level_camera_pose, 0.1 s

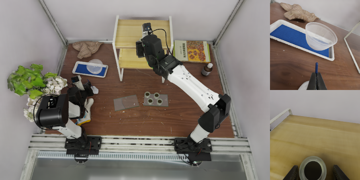R 33 595 571, -19 35 92, 98 -1 21, 56. L -312 886 504, 13 35 93, 94 -34 -1, 2. Camera 949, -2 89 46, 100 2 0
R508649393481535592598499521056 L422722376513535593594466499002

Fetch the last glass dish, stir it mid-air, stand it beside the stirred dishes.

R508650393481536591598499521056 L420721376510534593595468501000
